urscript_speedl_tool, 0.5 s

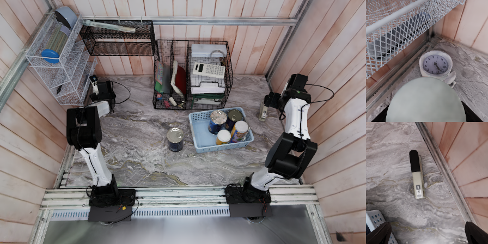R 459 750 561, 24 83 50, 91 -1 -41, 86. L -444 843 706, -53 49 69, 80 2 60, 66. Camera 948, 1 85 53, 100 -1 0

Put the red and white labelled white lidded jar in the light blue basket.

speedl(in_tool([0.000, 0.000, 0.000, 0.00, 0.00, 0.00]), a=5) # right
rq_move(0) # right
speedl(in_tool([0.038, 0.054, -0.121, -0.34, 0.04, 0.12]), a=5) # left
rq_move(107) # left
